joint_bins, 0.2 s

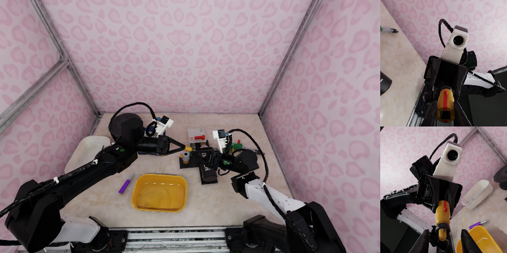R joints 19 68 25 59 -56 60, 240 -72 290, 23 96 15, 70 -6 -72, 38. L joints -31 81 57 14 60 -53, 254 -20 304, -3 -99 -10, -47 -8 88, 19. Camera -105 -28 828, 66 -4 -75, -2 -100 3

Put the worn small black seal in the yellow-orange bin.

128 129 128 129 127 128 0 128 128 128 128 127 128 0
